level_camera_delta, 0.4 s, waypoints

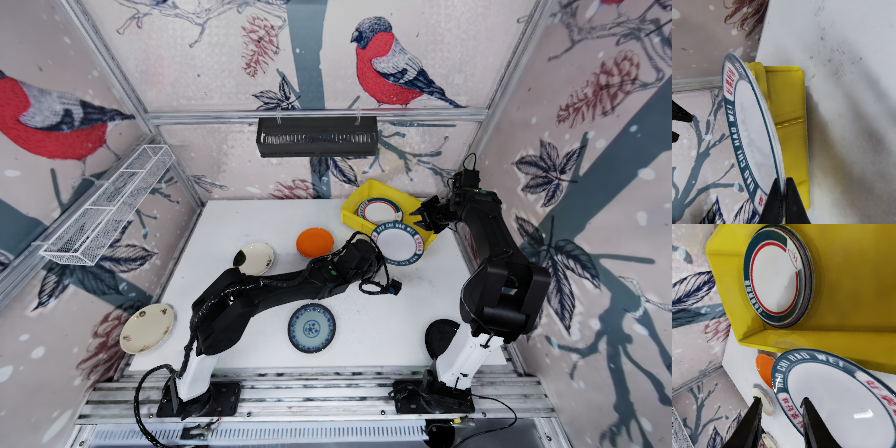R 253 582 512, -45 74 50, 43 67 -61, 31. L 139 654 401, 65 51 57, -37 86 -35, 4. Camera 795, -1 77 64, 100 1 0

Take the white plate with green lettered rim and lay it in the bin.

R505479440526497513501 L484487553500500500496
